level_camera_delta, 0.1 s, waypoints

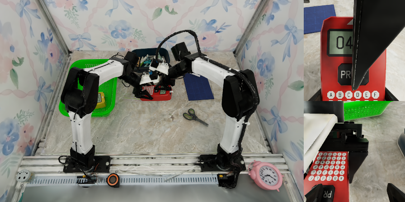R 39 691 557, -69 72 9, 14 1 99, 88. L 8 726 514, 74 65 -15, -15 -5 -99, 71. Camera 842, 1 84 53, 100 -1 0

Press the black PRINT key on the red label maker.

R509475497499501487499 L505486500503502493490
